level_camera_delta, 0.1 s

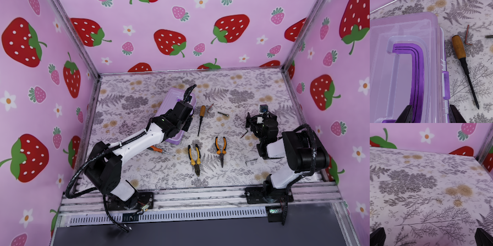R 344 890 553, 6 29 96, 99 -12 -2, 93. L -31 817 502, 16 70 69, 92 16 -37, 38. Camera 971, -2 87 49, 100 3 0

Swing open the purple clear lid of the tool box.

R500500500 L503518507504501500499
